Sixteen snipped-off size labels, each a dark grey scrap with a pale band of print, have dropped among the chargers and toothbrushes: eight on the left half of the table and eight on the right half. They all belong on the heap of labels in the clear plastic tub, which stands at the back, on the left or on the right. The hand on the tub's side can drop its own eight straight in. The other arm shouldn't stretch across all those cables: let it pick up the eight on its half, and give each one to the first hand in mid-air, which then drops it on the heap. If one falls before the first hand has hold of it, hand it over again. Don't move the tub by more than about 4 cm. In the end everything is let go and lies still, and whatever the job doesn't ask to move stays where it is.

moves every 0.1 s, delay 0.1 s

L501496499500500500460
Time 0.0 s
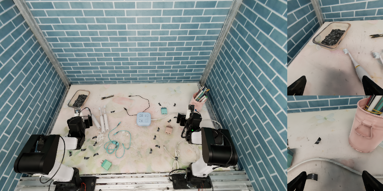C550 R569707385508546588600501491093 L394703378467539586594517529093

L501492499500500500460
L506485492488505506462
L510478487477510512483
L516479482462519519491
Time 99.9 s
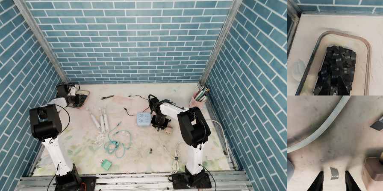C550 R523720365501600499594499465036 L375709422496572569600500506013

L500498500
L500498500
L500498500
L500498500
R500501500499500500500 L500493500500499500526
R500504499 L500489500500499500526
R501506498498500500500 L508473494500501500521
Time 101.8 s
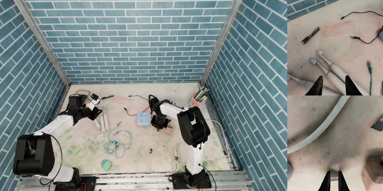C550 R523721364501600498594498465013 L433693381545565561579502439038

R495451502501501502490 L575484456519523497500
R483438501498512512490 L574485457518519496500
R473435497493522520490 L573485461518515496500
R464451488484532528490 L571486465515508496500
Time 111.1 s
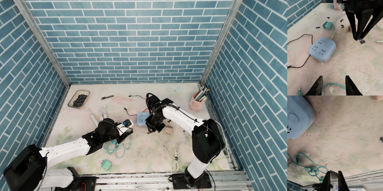C550 R506699352468594490567515427013 L484696347569553549547518414038

R466487522490510516490 L537491522505488494500
R471485511496504512490 L526485531506489492500
R479486505499502509490 L520483529506491492500
R486489500499501507490 L514482521505493492500
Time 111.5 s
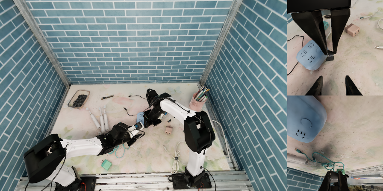C550 R500699357459590486559515421013 L492700350566554553552519416038

R490490502500501506490 L511482517504495493500
R491490502500500505490 L508481513504496494500
R492491503501500505490 L506481512503496494500
R492491503501499505490 L506482510503496495500
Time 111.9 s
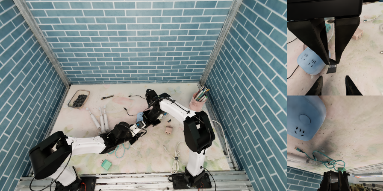C550 R499698356458589485558514420013 L494700352566552554553519418038

R493491503501499505490 L506483509503496495500
R495492503501499504490 L506483509503497495500
R497495502 L505484509503496495500
R499498501 L504486508503497496500
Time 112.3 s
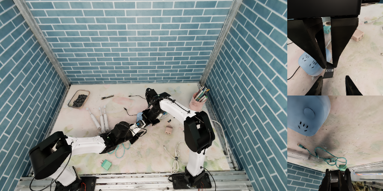C550 R497696357454588485558516420013 L494698353566551556554519418038

L502491505502498497500
L500496503
hold
hold
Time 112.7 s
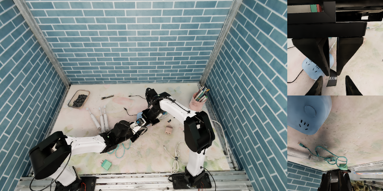C550 R497696357454587485558517420013 L495696355566547558557519420038

hold
hold
L500500499500500500462
L500500500500500500462
L501500499500501500480
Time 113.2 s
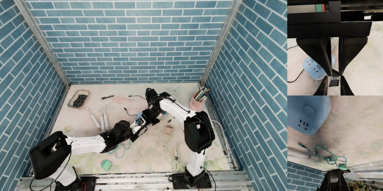C550 R497696357454587484558517421013 L495696355565547559558519421018

L501500499500501500487
L501500499500501500487
L501500499500501500487
R502500501500501500524 L497498498
R504500503500501500524 L494496496
R514499509500501498520 L475492502497498500490
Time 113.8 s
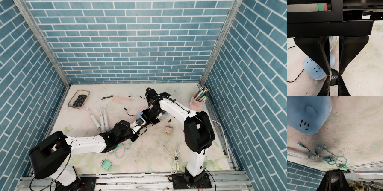C550 R497696357454587485559517421035 L495696355566547559557519420014

R523499514501501496500 L457489506495496501490
R536501520502500491500 L435490518490489503490
R545506519503499485500 L426497524485486505490
R550511517503498480500 L423507527481483506490
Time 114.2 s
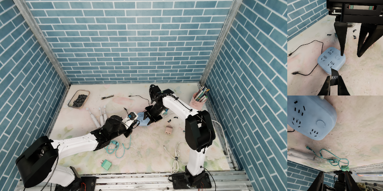C550 R502694363455588489556519420036 L482688361562547564565516426013

R552513515503497478500 L425510528479482506490
R554515514503497476500 L429508529480480504490
R555516515503497475500 L430505529481479502490
R556518514503497475500 L431506531483478501490
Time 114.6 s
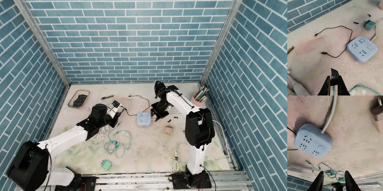C550 R515696370470595493559513420036 L457688375544558569581508442013

R556519515503498476500 L431511533483478501490
R555522515503498478500 L432516533484478501490
R554524515503498480500 L433516534485478501490
R548527514502497485500 L433514535488478500490
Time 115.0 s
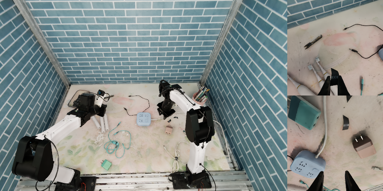C550 R531701377490599498560505420036 L431687391523567571594502467013

R543531511500497489500 L433513538491478500490
R534534507499497492500 L431514538493478500490
R526534504499497494500 L431515539494479500490
R517531500499497495500 L431516540495482500490
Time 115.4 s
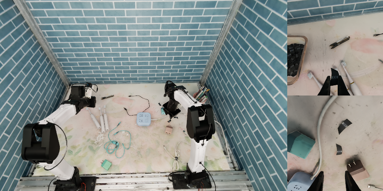C550 R541708380496600500561502420036 L412689404510569571599500486013

R511528499499497495500 L431517541496484500490
R509524499499498496500 L434521540496490500490
R508521498499498496500 L438525538496494500490
R508519496499499496500 L451533530495498500490
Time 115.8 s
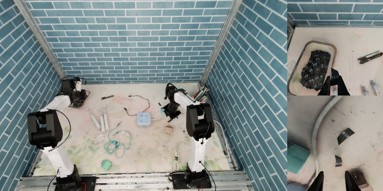C550 R542715381496600500562502421036 L389692420498569572600500504013

R509518495498499496500 L464539522495501500490
R509516494498499496500 L484541509495503500490
R509514494498499496500 L496538501496504500490
R509511493498499496500 L502526499498504500490
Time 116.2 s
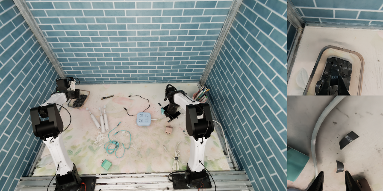C550 R542717382496600501562503422036 L375702428495571570600500508013

R509510493497499496500 L503520498499503500490
R509509493497500496500 L503518496498502500490
R509508493497500496500 L503519495496502500490
R508507493497500496500 L503519494495502499490
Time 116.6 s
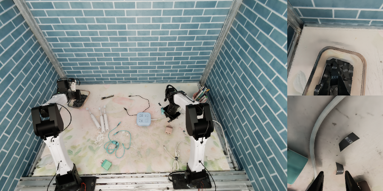C550 R543719381497600500562502422036 L375704429495570572600500506013

R505505495498499497500 L503518494495502499490
R503502497 L503517494496502499490
R501501498 L503515494496502500490
L503514494496502500490
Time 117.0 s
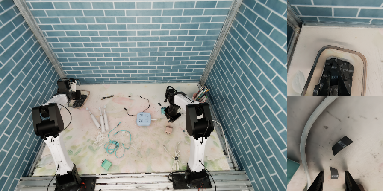C550 R544720381500600499563499422036 L375705429496570571600500505013

L502512495497501500490
L501509495
L501505497
hold
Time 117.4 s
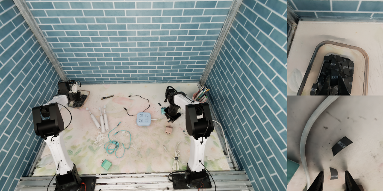C550 R544720381500600499563499422036 L376709427497572569600500504013

hold
hold
R499503499 L500495500500500500526
R499505498498500500500 L500490500500500500526
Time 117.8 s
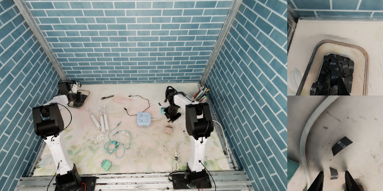C550 R544720380500600499563499422036 L376709427497572569600500504017

R500508498 L506475495500501500521
R500508498497501500500 L513459490
R500510497497500500500 L533450476502509500500
R500512497496500500500 L551442465504517501500
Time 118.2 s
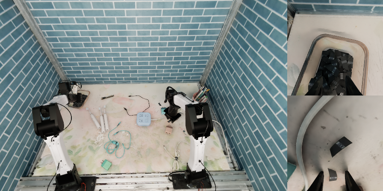C550 R544721380500600498563498422036 L378708424499575566600499503038

R500515496495500500500 L566447454505524500500
R500517495494500500500 L571459452506528500500
R500517495495500500465 L571471450506529500500
R500517495495500500465 L570477449507530500500
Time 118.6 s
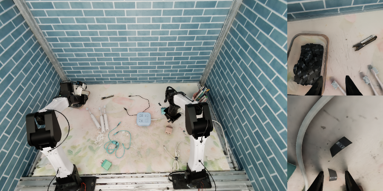C550 R544721381500600498563499422017 L399697408516574565598498478038

R501511493496501499483 L571475451511530499500
R501505493497501499488 L571473453514530499500
R501496495498501499488 L571472455517528498500
R501487496500500500488 L571472457519527497500
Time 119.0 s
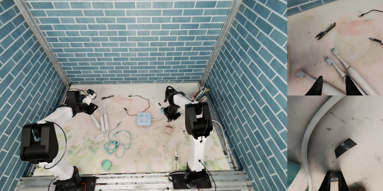C550 R544721381499600499563499422013 L422696390536571561587499450038

R498468495 L570474457520525497500
R494450493500501501490 L570474458520523496500
R475434490499501509490 L570475459521521496500
R457425487500501518490 L569476460521518495500
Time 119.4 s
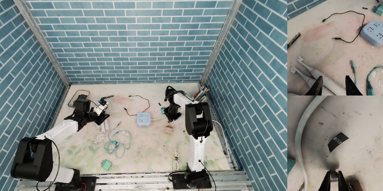C550 R544717379500600494563496422013 L442695376551564557572504431038

R437435475497501527490 L568477462520514495500
R425450464493502533490 L566478465518509495500
R419465459491502533490 L564478469515503495500
R416473459491503533490 L563479472513498494500
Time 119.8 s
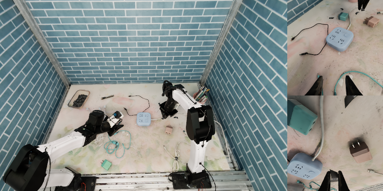C550 R526701372477597491563508423013 L470695357566555550552514416038

R420479462493503526490 L557482480510493494500
R426480469497504521490 L551488488507490494500
R440480480501504515490 L537495507504489495500
R453481486503504511490 L529491522505489494500
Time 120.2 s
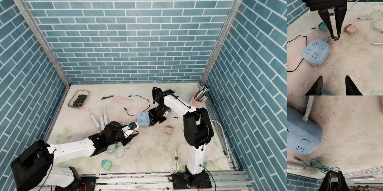C550 R505701359461590481562510422013 L489698346568555549548518414038

R469481494503505509490 L522484529506490492500
R480482498503504507490 L518482526506492492500
R487483500503503507490 L513481520505494492500
R490483501503502506490 L510480516505495493500
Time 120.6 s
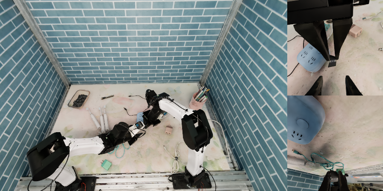C550 R499700357459590483559512420013 L493700352565553554553519417038

R490483500503501506490 L507480512504496493500
R491483500503501506490 L506480511504496494500
R491483500503501506490 L505480510503496494500
R492485500503500506490 L505481509503496494500
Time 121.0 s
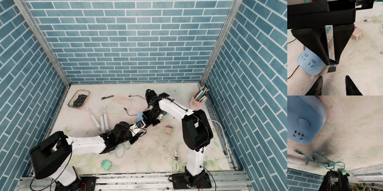C550 R498699357457589484558514420013 L494700353566552554553519418038

R494490500502500504490 L505482509503496495500
R497496500 L504484508503497495500
L502489505502498497500
L500494502
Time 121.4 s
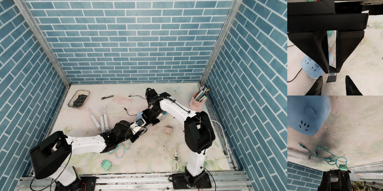C550 R497696357454588485558517420013 L495697355566549557556519419038

L500497500
L500497500
L500497500
L500497500
L500497500
L500498499
L500498499
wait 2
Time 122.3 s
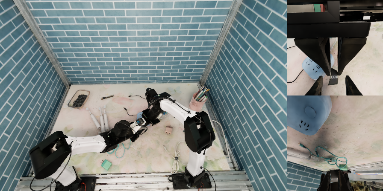C550 R497696357454587485558517420013 L495696355566548558557519420038

hold
hold
L500502499
L500502499
L500502500500500500462
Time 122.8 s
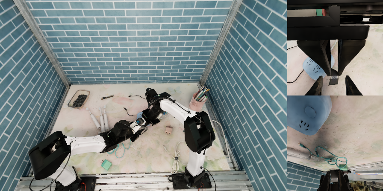C550 R497696357454587485558517420013 L495695355566547558557519420038

L499501500500500500462
L500501500500500500484
L500501499500501500488
L500501499500500500488
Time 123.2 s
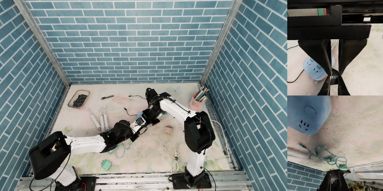C550 R497696357454587485558517420013 L495695355566547559557519420014

L500501499500500500488
R503500502500500500524 L496500498
R505500504500500500524 L492498497
R518500511499504497520 L472494502497497501490
R530499518498507494500 L452493506494495502490
R546500525496514488500 L431496519488488504490
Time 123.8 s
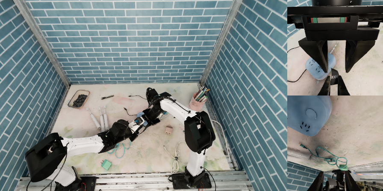C550 R499696358454587486556517419036 L492692356566546559559518421013

R556503528493520483500 L420502526483483505490
R561509525492525478500 L419511529479480506490
R563512523491529476500 L421514529477479505490
R564514521492531475500 L424511531478477503490
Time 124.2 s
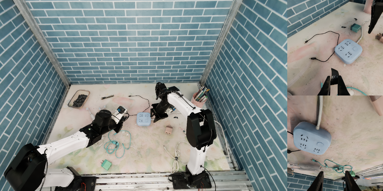C550 R516696369465594493537506407036 L462688369548555568577511437013

R565514522493533475500 L425509532480476502490
R566516522495533476500 L426510534482475501490
R566518522497532477500 L427514536483475500490
R565521522498529480500 L427519537484475500490
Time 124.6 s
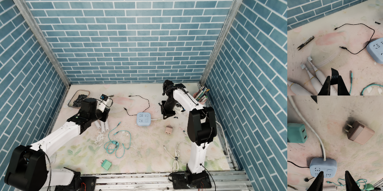C550 R534700376484599497506498400036 L436685383527564572592504461013

R564523524500525482500 L427518538487475499490
R557526524501517487500 L427517540490476499490
R551528523501510490500 L426516542493476499490
R537529518501504494500 L426518544495478499490
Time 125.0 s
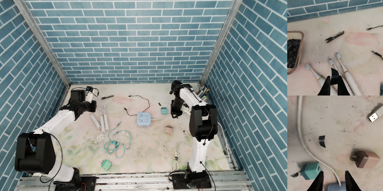C550 R551707383496600498483498401036 L412688397509570571599501486013

R527531513500501495500 L425520546496480499490
R516527508500499496500 L427524546497486499490
R510527502499498497500 L428526546497491499490
R507524499498498497500 L440534538497496500490
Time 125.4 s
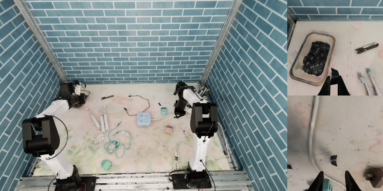C550 R556713386497600500481500402036 L390691411497571571600500504013

R506522499498498497500 L454539532
R506517499498499498500 L478543518497503499490
R507515498498499498500 L493543510498504499490
R506512497498499498500 L502532505499504499490
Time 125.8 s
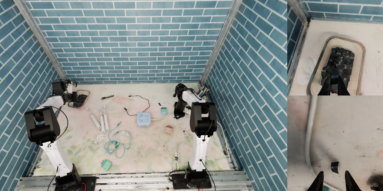C550 R556718387498600501482501402036 L373702419493572569600500510013

R506510496497499497500 L504525503500503500490
R506509496497499498500 L503522501
R506508496497499498500 L503523499498502499490
R506508496497499497500 L504523498497502499490
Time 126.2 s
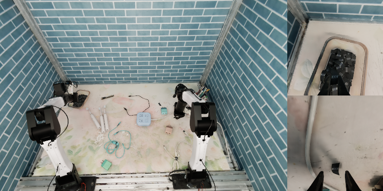C550 R556718387498600501482501402036 L373702421493570571600501509013

R506508496497500498500 L504523497496502499490
R505505496498500498500 L504524496495502498490
R504503497 L504524496495502498490
R502500498 L504521496496501498490
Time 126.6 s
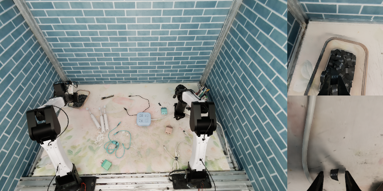C550 R558720386499600499482499402036 L373704421494570571600501508013

L503513496
L501504499
L500497502
L500497502
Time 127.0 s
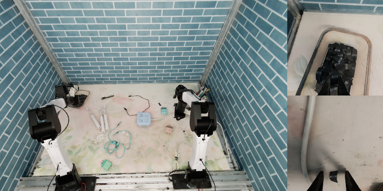C550 R558720386500600499483499402036 L374709420496573568600499507013

L500497502
L500498501
L500498501
L500498501
L500498501
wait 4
L500498501
hold
R499502500499500500500 L500494501500500500526
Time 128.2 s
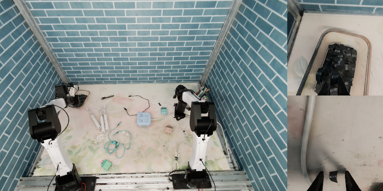C550 R558720386500600499483499402036 L374709420496572569600499507013

R500505499 L500491501500500501526
R499507498497500500500 L505476496500501501521
R500510497497500500500 L511464491
R500512497496500500500 L529459476499508500500
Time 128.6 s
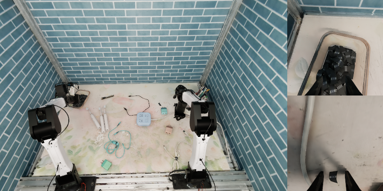C550 R558721386500600499483499402036 L375707420496573568600499507038

R499514496495500500500 L545453466501515501500
R499515496495500500500 L558459455502521501500
R499518495494500500500 L565475449500526500500
R500518495494500500464 L566489448500528500500
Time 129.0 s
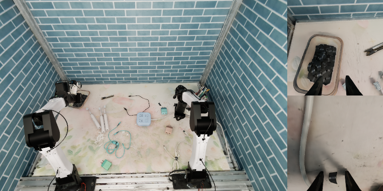C550 R558721385500600498483498402036 L391693410507571570599500490038

R500517495494500500464 L565494448501529500500
R499512493495500500484 L566494448504529500500
R499507494496500500488 L567489450507529499500
R499498495498500500488 L567487452510528499500
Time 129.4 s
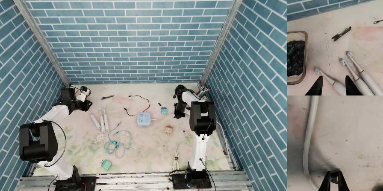C550 R558721387500600499483499402013 L409693397525571566594499466038

R499488497499500500488 L566486454512527499500
R495470495499499501490 L565488455514526499500
R491452493499498502490 L564489456514524498500
R471439489500487508490 L563490457515522497500
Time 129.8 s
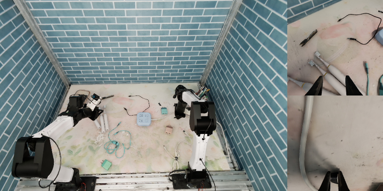C550 R558718385500600496483496402013 L434691380546564562579503438038

R452433483500476515490 L563490459516520497500
R431445472500464523490 L563490460516517497500
R421459465499457528490 L562490462516514497500
R418472461500456531490 L559490465514509497500
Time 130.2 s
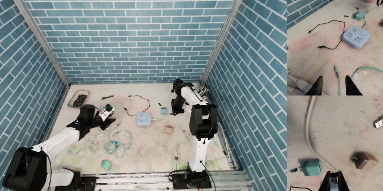C550 R546703382489599497505497400013 L454691367560557556563509423038

R416480460502456532490 L556491468513504496500
R415485459505461530490 L554493473510499496500
R414485462508466529490 L552495477507495497500
R420485469508477523490 L545499488505492497500
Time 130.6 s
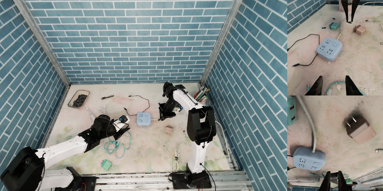C550 R520700366466593484549503413013 L480690351570550551550518415038

R427486476508486518490 L539504496503490498500
R442488484507493512490 L528501513503489497500
R455489488504499509490 L521497523504490496500
R470489495503502507490 L513496525504492496500
